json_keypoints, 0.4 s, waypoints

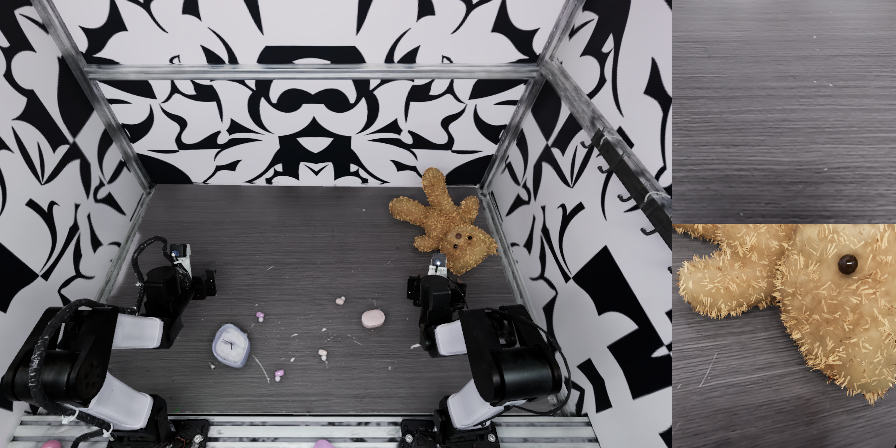R 356 -333 56, 83 -31 -46, -26 -95 17, 94. L 380 306 65, 88 2 -47, 1 -100 -2, 94. Camera -116 -61 891, 62 -1 -78, 0 -100 1
{"right": {"points": [256.5, -295.7, 112.0, 370.8, -278.5, 46.3, 341.2, -387.3, 66.1]}, "left": {"points": [273.8, 303.9, 120.6, 380.7, 249.0, 63.7, 379.1, 363.4, 65.5]}}

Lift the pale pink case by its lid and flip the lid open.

{"right": {"points": [253.3, -286.7, 125.6, 360.8, -266.0, 50.2, 335.6, -375.7, 71.1]}, "left": {"points": [267.1, 297.7, 128.9, 369.3, 233.2, 73.5, 377.5, 347.3, 73.9]}}
